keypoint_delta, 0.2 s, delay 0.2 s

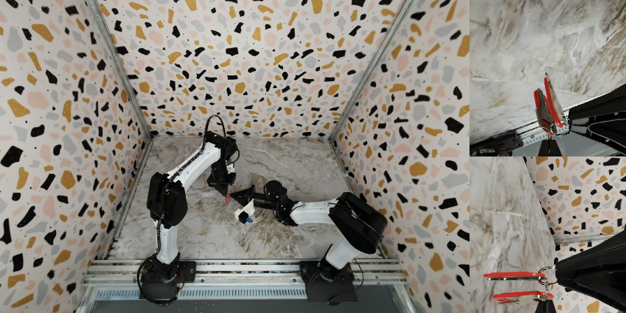R 12 720 396, -94 21 29, -12 -95 28, 2. L -21 703 396, 16 95 -28, 94 -23 -25, 2. Camera 874, 2 76 64, 100 -3 0

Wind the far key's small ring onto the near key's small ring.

R501505499508534482504545483 L500499501500500502509499500
